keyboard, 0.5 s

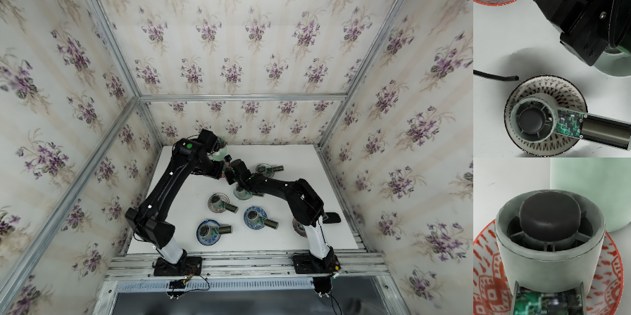R -41 781 559, -47 57 67, 81 -2 58, 36. L -98 615 429, 19 94 27, 94 -9 -32, 59. Camera 896, 0 76 65, 100 -1 0

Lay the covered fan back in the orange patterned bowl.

R> a5 f20 w5 x36
